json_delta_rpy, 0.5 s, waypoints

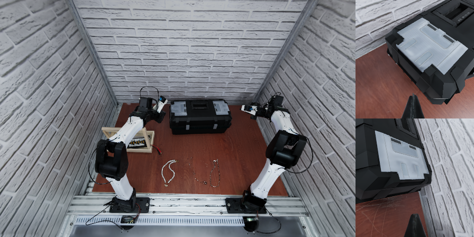R 509 -359 214, 61 65 -45, 71 -21 67, 0. L 472 145 204, 61 -51 -60, -63 -77 2, 0. Camera -119 65 891, 63 -1 -78, 0 -100 1

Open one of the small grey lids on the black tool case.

{"right": {"position": {"x": 2.2, "y": 6.7, "z": -5.2}, "rotation": {"roll": -6.0, "pitch": -0.7, "yaw": 5.0}}, "left": {"position": {"x": -0.7, "y": -2.2, "z": 3.5}, "rotation": {"roll": 0.0, "pitch": -1.1, "yaw": -1.7}}}
